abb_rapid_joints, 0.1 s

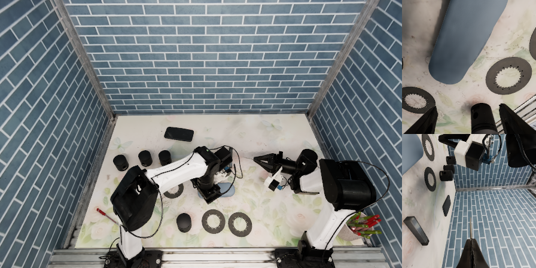R joints -5 106 31 73 -78 -91, 337 -170 156, 29 96 -1, 1 0 100, 2. L joints -50 107 83 -67 -1 6, 223 45 96, 0 1 -100, -83 -56 -1, 75. Camera -130 62 889, 64 0 -77, -1 -100 0
T_ROB_R: MoveAbsJ [-4.6,106.2,31.1,73.4,-78.2,-91.2], vmax, fine, tool0;
T_ROB_R: g_MoveTo 1.8;
T_ROB_L: MoveAbsJ [-50.0,106.7,83.5,-67.2,-0.6,6.2], vmax, fine, tool0;
T_ROB_L: g_MoveTo 75.1;

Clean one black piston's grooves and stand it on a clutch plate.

T_ROB_R: g_MoveTo 0.0;
T_ROB_L: MoveAbsJ [-51.2,96.3,74.1,-68.4,0.5,-23.6], vmax, fine, tool0;
T_ROB_L: g_MoveTo 74.3;
